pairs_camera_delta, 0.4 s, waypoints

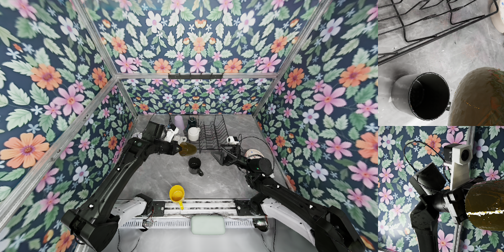R 138 117 546, -90 -43 -2, -26 51 82, 94. L -48 121 604, 68 23 70, 73 -6 -69, 5. Camera 801, 0 -63 -77

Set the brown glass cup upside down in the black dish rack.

R: position x=+0 y=+0 z=+0 rotation rx=-0.2 ry=-0.1 rz=-0.5 grip=+1 | L: position x=+50 y=-47 z=-26 rotation rx=+14.6 ry=+20.8 rz=+1.3 grip=-5
